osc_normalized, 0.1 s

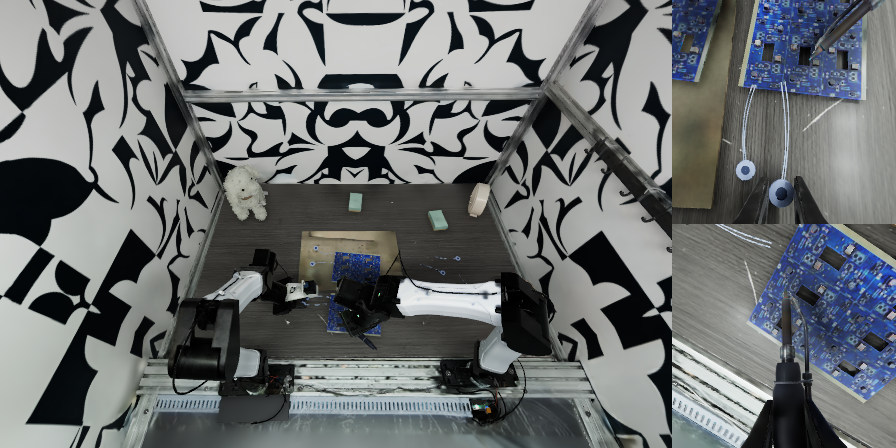R 117 38 89, 3 24 -97, 45 -87 -20, 23. L 205 190 44, 3 -60 -80, -100 -1 -3, 16. Camera -131 93 900, 60 -2 -80, -3 -100 0

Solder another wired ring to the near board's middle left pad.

[0.000, 0.000, 0.000, 0.000, 0.000, 0.000, 1.00, -0.001, 0.001, -0.018, 0.000, 0.000, 0.000, 0.72]
